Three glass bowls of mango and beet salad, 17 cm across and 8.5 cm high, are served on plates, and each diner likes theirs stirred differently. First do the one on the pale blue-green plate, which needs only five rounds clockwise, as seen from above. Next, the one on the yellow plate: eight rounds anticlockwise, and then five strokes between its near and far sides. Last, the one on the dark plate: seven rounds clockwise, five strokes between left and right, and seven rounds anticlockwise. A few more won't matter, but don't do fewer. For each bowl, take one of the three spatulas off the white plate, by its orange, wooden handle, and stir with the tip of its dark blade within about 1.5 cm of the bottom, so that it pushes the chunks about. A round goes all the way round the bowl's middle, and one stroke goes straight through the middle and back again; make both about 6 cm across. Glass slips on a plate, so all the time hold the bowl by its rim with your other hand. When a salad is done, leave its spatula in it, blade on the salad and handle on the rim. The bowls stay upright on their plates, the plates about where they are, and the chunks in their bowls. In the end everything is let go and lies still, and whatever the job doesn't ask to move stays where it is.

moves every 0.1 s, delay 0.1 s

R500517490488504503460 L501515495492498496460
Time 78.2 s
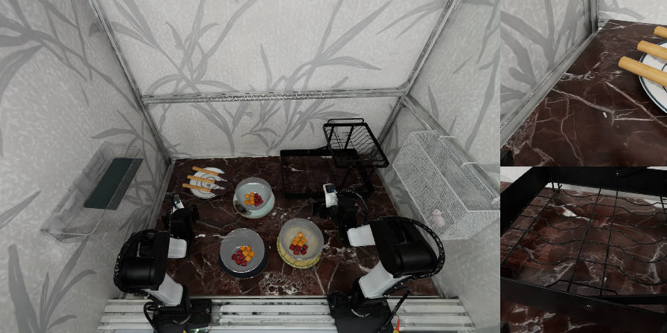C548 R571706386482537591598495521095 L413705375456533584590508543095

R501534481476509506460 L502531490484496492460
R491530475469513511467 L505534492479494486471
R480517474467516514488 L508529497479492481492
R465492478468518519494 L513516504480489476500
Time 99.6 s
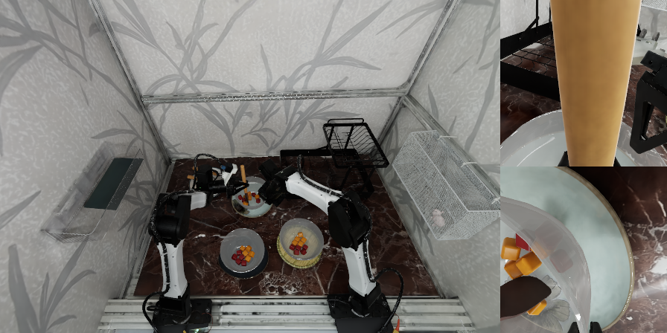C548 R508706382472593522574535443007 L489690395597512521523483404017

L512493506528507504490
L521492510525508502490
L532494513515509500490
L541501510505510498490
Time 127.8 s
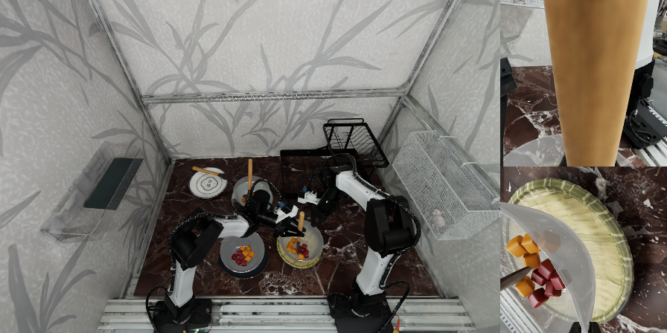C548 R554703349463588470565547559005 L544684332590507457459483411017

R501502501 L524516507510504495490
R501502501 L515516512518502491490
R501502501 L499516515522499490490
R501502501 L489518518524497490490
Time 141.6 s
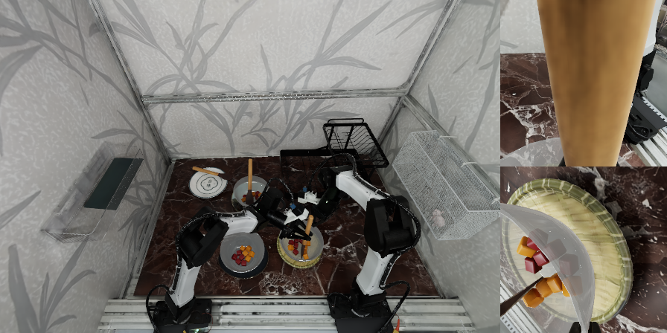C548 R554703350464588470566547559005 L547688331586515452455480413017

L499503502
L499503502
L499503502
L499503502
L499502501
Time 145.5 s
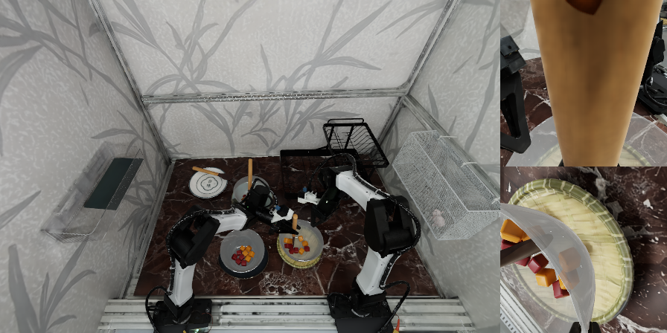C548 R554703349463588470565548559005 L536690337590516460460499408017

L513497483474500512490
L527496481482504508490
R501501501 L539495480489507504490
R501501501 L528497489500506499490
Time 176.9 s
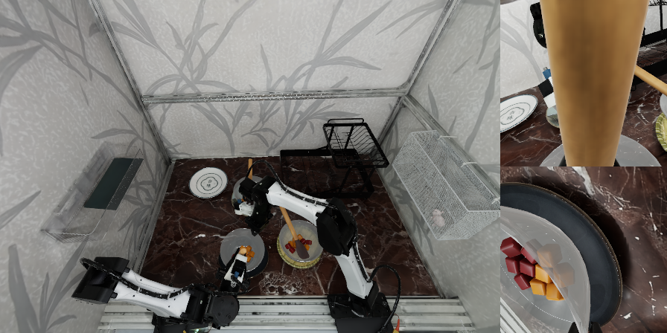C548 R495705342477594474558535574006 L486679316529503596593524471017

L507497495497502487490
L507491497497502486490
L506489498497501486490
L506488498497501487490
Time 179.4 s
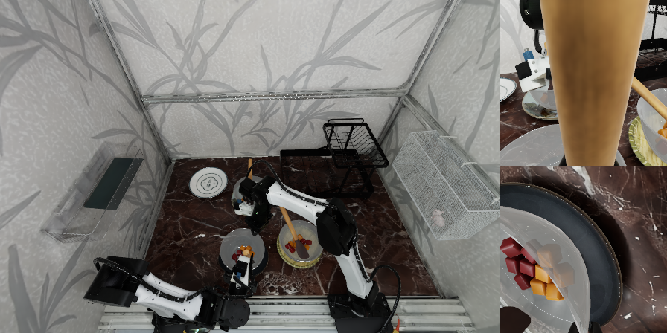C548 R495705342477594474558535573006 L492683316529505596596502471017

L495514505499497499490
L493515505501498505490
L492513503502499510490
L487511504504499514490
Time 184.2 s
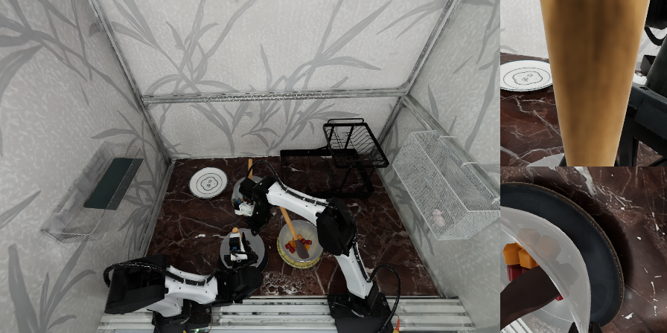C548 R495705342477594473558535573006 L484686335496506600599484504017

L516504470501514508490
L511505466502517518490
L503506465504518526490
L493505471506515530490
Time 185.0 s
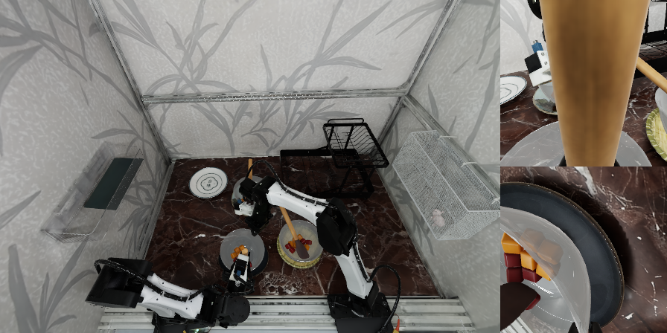C548 R495705342477594473558535573006 L488686319525505597596513474017

L474510537500478501490
L478509542499475490490
L485503540499476480490
L497498528500483473490
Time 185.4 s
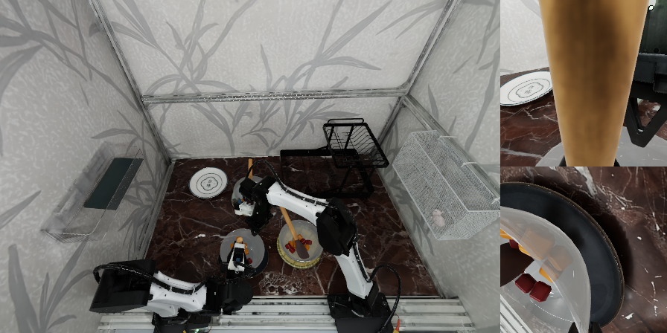C548 R495705342477594473558535573006 L481689331502506600599511497017

L504496518501488470490
L510500502501497478490
L512502492501502485490
L513504480501509498490
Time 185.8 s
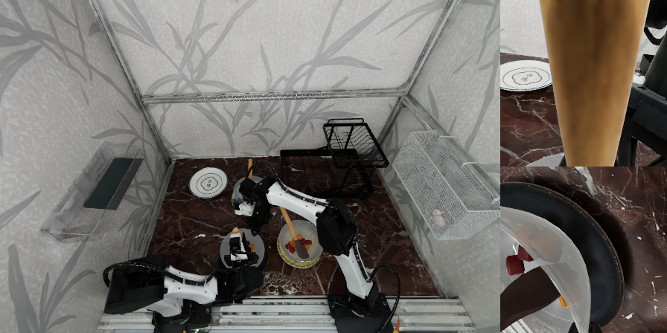C548 R495705342477594473558535573006 L485686335497506600599484504017

L515505471501514507490
L508504478501510509490
L499504489501504508490
L494503497501500505490
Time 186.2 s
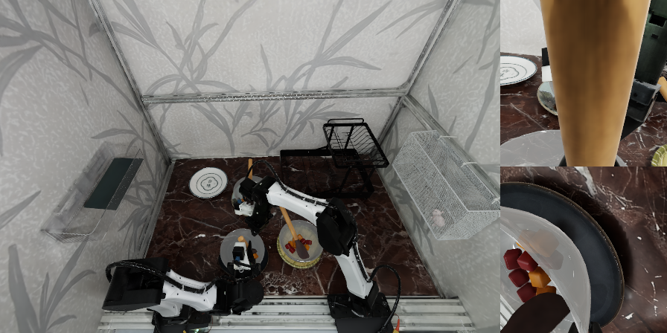C548 R495705342477594473558535573006 L490686327509506599599486492017

L493504499501499505490
L493504499501499505490
L493504499501499504490
L494503500501499503490
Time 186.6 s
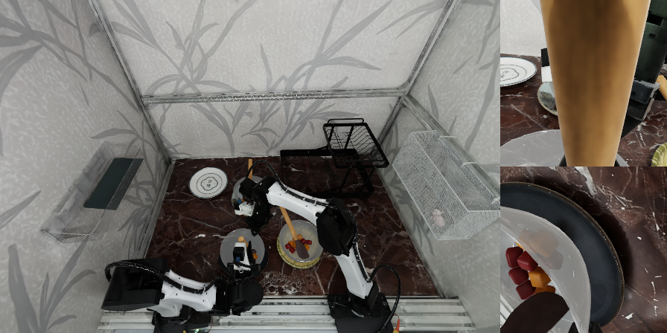C548 R495705342477594473558535573006 L490687327509506599599488492017

L496502500
L498500500
hold
hold
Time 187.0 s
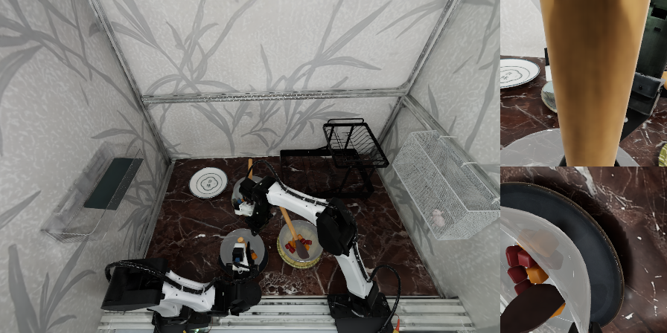C548 R495705342477594473558535573006 L488687327509505599599490492017

hold
hold
hold
hold
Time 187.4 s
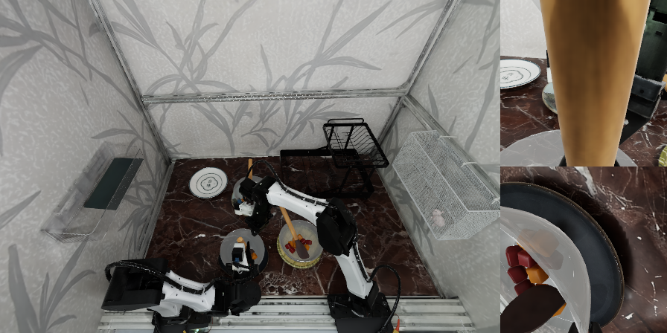C548 R495705342477594473558535573006 L488687327508505600599490492017

hold
hold
hold
hold
L503502485501508510490
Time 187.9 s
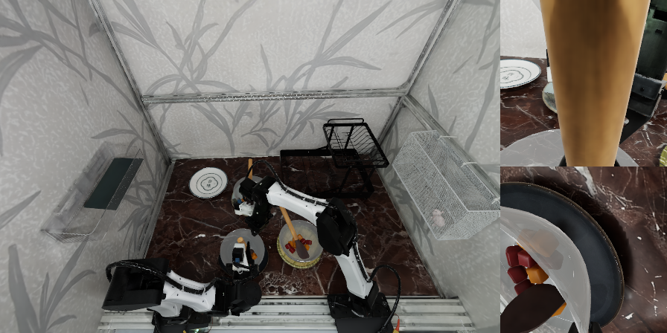C548 R495705342477594473558535573006 L488687327508505600599490492017

L507503470502516520490
L502503467504519526490
L495500474506516528490
L488501492505508522490
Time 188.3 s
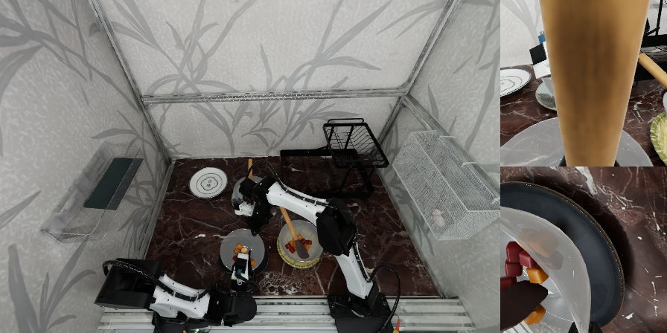C548 R495705342477593472558536573006 L488688318523505597597509476017

R501500503 L484502504504502519490
R502500504 L483502522501490507490
R502500504 L483500535498481495490
R501500503 L488498542497477483490
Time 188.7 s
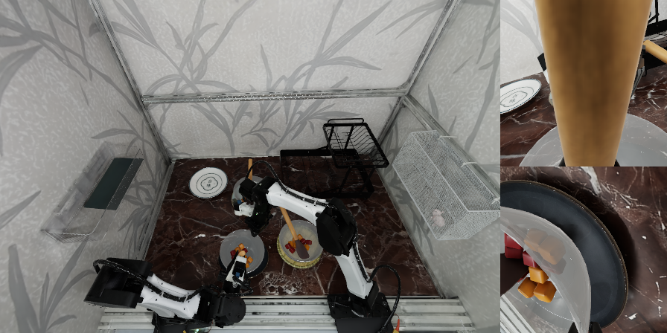C548 R495705341477593472558536573006 L482690323516505599596523484017

R501500503 L495495541497478473490
R501500503 L503495530499484470490
R501500503 L510495520500490469490
R501500503 L516496504500499475490
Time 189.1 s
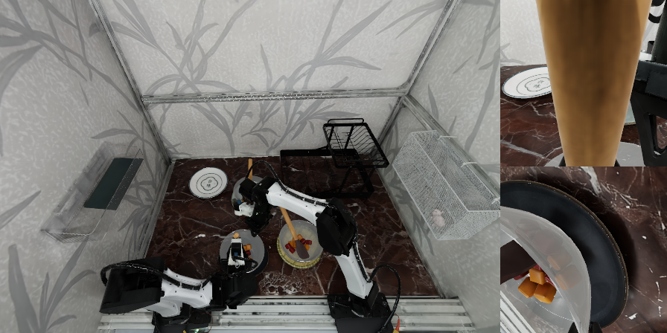C548 R495705341477593472558536573006 L481689333496505600600500504017

R501500503 L520496495500505480490
R501500503 L522497483499512491490
R501500503 L526498473499517500490
R501500503 L521499467500520511490
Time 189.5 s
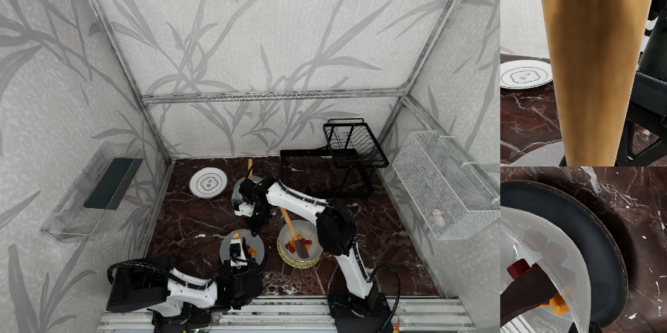C548 R495705341477593472558536573006 L487688329503505600599490497017

R501500503 L513500465501521520490
R501500503 L503500470503519526490
R501500503 L497500476505517528490
R501500503 L489502491505509524490
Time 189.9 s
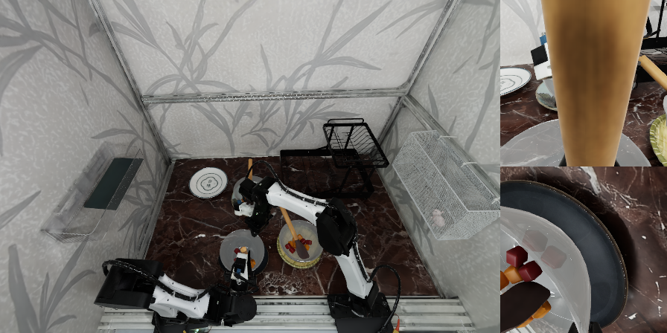C548 R495705341477593472558536573006 L488688318523504597597508477017

R501500503 L485503503504503520490
R501500503 L485501521501491506490
R501500503 L484498535498482494490
R501500503 L488498542497477482490
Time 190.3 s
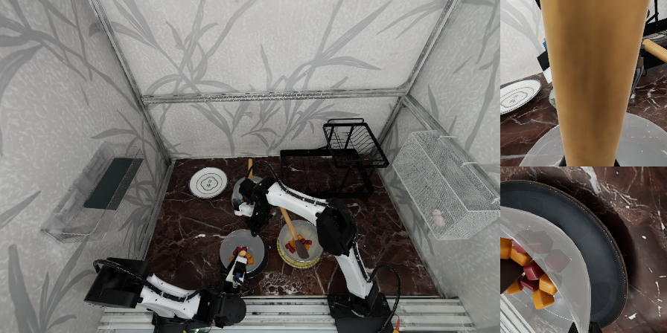C548 R495705341477593472558536573006 L482689323516504599596523483017

R501500503 L495495541497478474490
R501500503 L504496530498484470490
R501500503 L509495521500490469490
R501500503 L516496505500499474490
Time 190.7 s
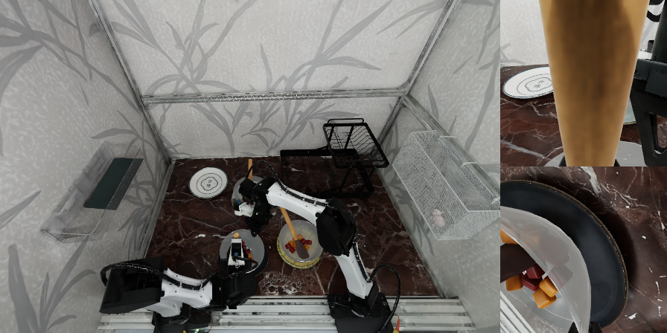C548 R495705341477593472558536573006 L481689333497505600600504503017

R501500503 L520496495500504480490
R500500502 L523496483499511490490
L527497474499516499490
R500500502 L522498468500520511490
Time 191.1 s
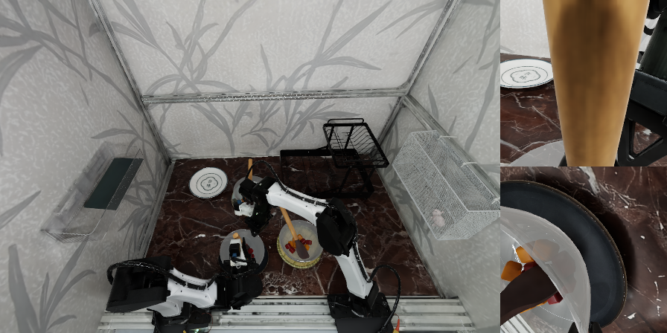C548 R495705342477593473558536573006 L486689329503505600599490497017

R501500502 L515498466501521520490
R501500503 L503499470504519525490
R500500502 L498499474505517528490
R500500502 L489501490505510524490
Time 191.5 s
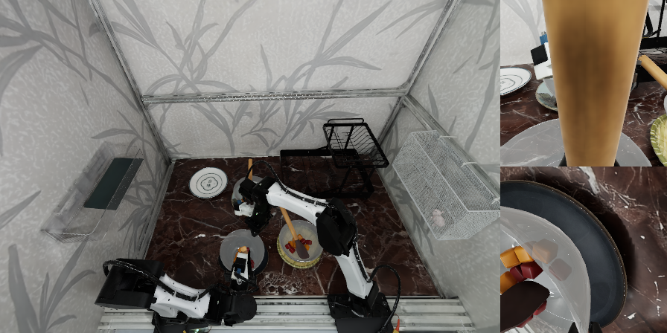C548 R495705342477593473558536573006 L488689318523505597597510477017

L485500502504503519490
R500500502 L483501521501491507490
R500500502 L484500535498482496490
R500499502 L488499542497477483490
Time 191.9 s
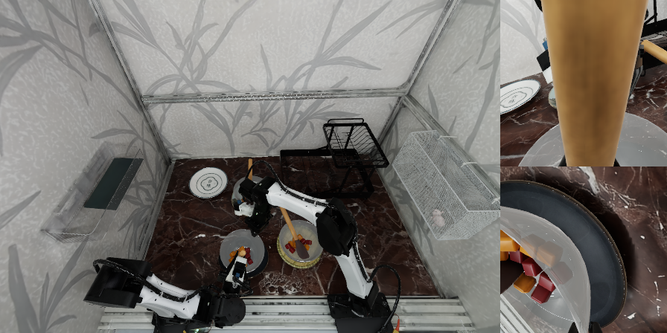C548 R495705342477593473558536573006 L482689322517504599596522483017

R500500502 L494496541497477474490
R500500502 L503496531498484470490
R500500502 L509494522500489469490
R500500502 L516496506500498474490
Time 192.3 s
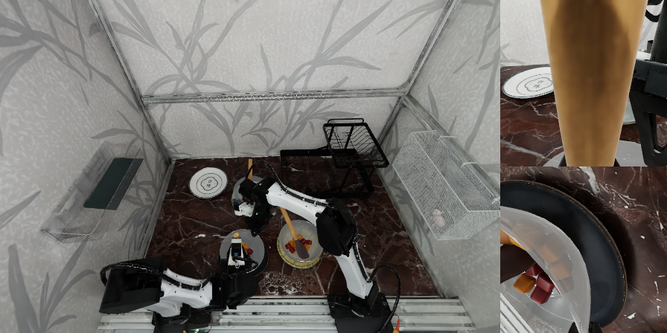C548 R495705342477593473558536573006 L481689332497505600600504503017

R500500502 L520496495500504480490
R500500502 L522496483499511490490
R500500502 L525498474499516500490
L521498468500519511490
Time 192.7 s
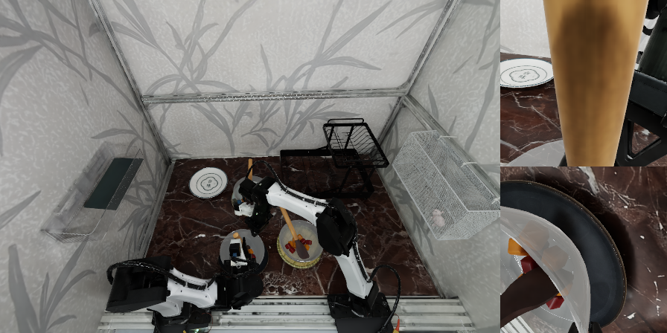C548 R495705342477593473558535573006 L487689329503505600599489497017

L514499466502521520490
L503500470504519526490
L497500474505518528490
L492498488504510522490
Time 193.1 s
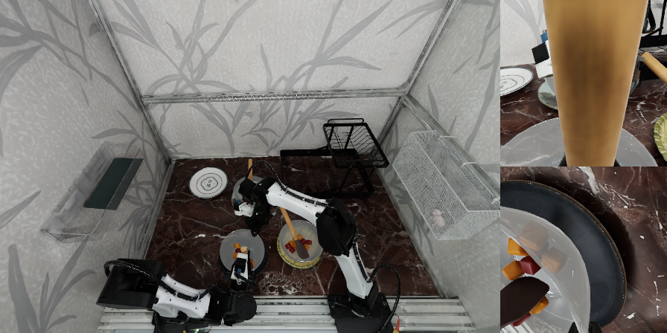C548 R495705342477594473558535573006 L488689319522505597597511477017

L487498500503504517490
L484501520501492507490
L482503534499483499490
L487501542497477486490
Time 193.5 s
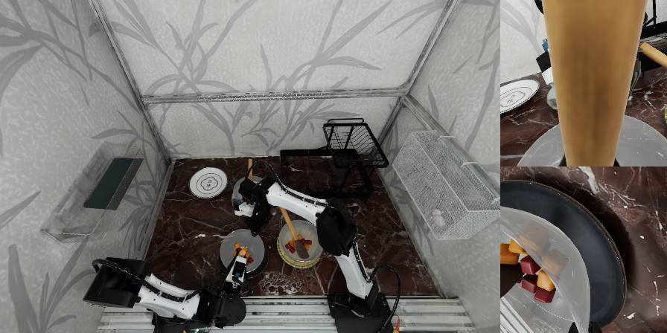C548 R495705342477594473558535573006 L484688320520504598596521480017

L494497541497478475490
L502496531498483471490
L508496522500489469490
L516495506500498474490
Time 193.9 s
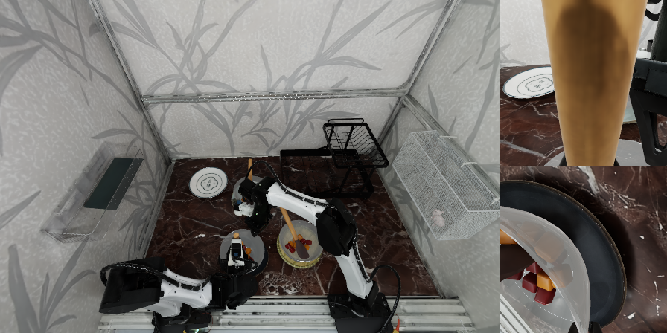C548 R495705342477594473558535573006 L481689333496505600600501504017

L520496496500504479490
L522495484500510489490
L525497475499516499490
L521497468500519510490
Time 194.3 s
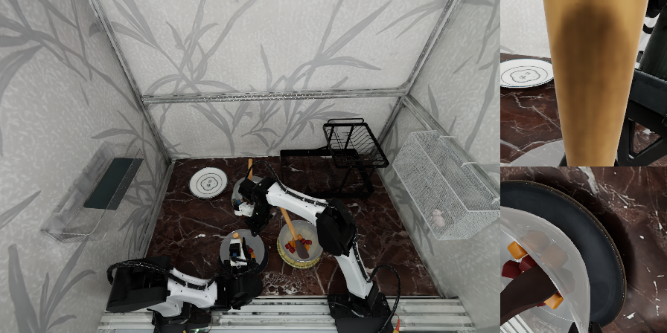C548 R495705342477594473558535573006 L486689329503505600599489497017

L514499466501520519490
L504500469503519525490
L498501474505518529490
L489502490504509522490
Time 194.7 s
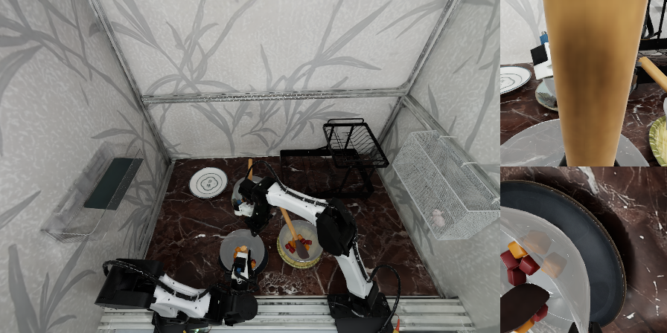C548 R495705342477594473558535573006 L489688319520505598598504479017

L485502505502501513490
L490501508501498507490
L495502507500499504490
L499501503
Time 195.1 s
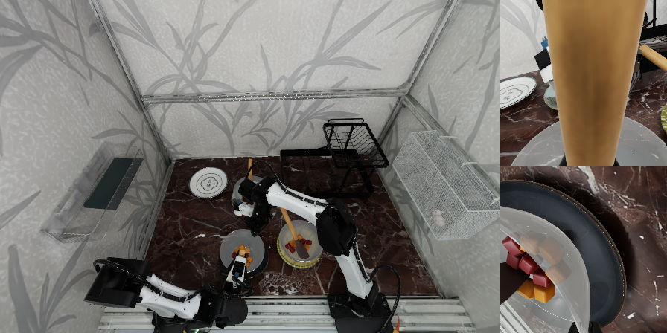C548 R495705342477594473558535574006 L485688319523505597596518476017

L500500502
L501499502
L501499502
hold
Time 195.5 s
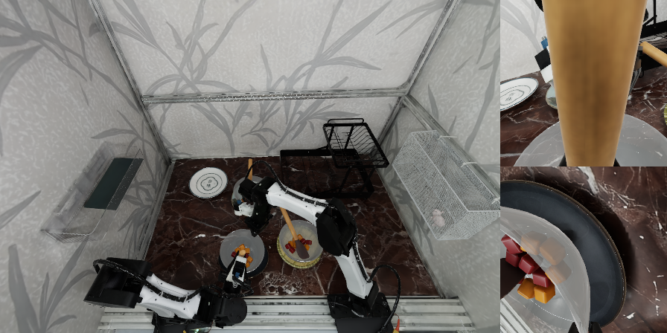C548 R495705342478594473558535574006 L485689319523505597595519476017

hold
hold
hold
hold
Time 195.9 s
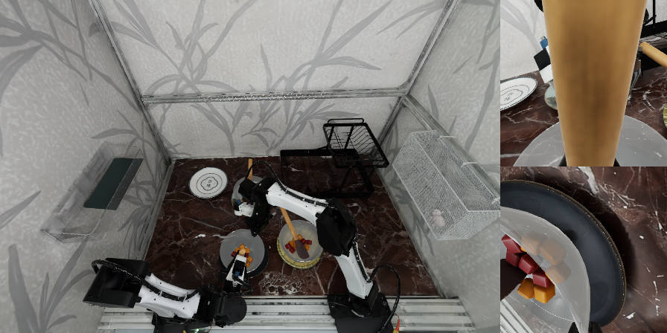C548 R495705342478594473558535574006 L485689319524505597595519476017

hold
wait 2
L491499513500492498490
L482498526500484495490
L482498536499478486490
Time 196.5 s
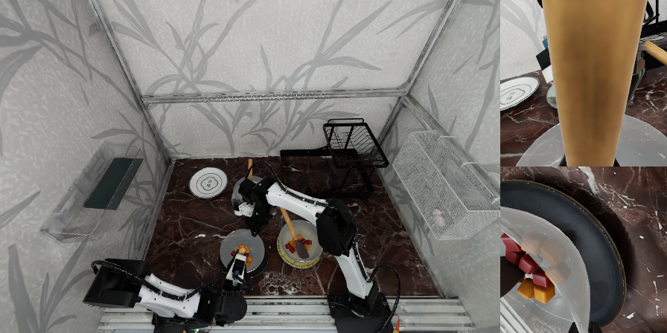C548 R495705342478594473558535574006 L482689323517505598597519482017

L489497538499477477490
L500496529499482472490
L507495520500487469490
L515496504501497474490
